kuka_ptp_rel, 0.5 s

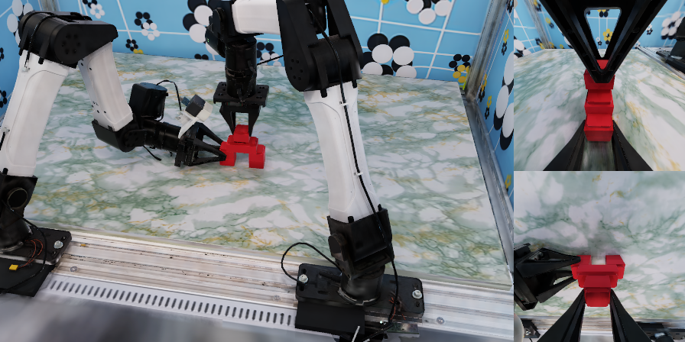R joints 39 119 101 -72 0 37, 310 -51 92, -1 0 -100, 3 -100 0, 30. L joints -26 127 44 58 58 23, 312 -4 27, 6 -97 -24, -100 -6 -1, 31. Camera -537 -229 687, 76 13 -63, 17 -98 0

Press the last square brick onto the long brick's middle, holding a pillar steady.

R: PTP_REL {A1 0.10, A2 1.01, A3 0.24, A4 -0.12, A5 0.10, A6 0.17}
R: GRIP(0.0)
L: GRIP(0.0)
